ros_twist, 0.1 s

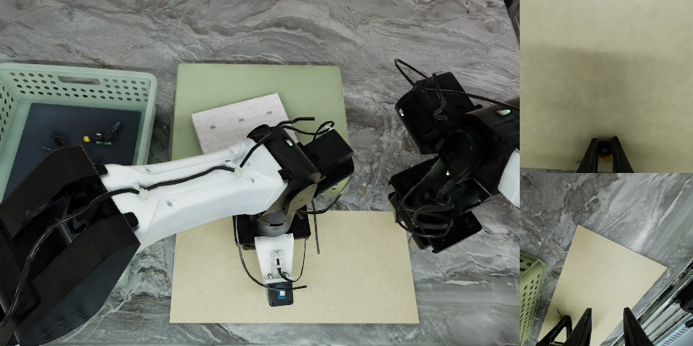R 210 -231 117, -1 1 -100, -91 -42 0, 30. L 231 -46 16, 1 0 -100, -10 100 0, 13. Camera 4 9 712, 43 -6 -90, -3 -100 6

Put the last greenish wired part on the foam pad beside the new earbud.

right_twist: {linear: {x: 0.000, y: 0.000, z: 0.000}, angular: {x: 0.00, y: 0.00, z: 0.00}}
right_gripper: {position: 0.030}
left_twist: {linear: {x: 0.004, y: 0.011, z: 0.106}, angular: {x: -0.01, y: 0.00, z: 0.62}}
left_gripper: {position: 0.008}
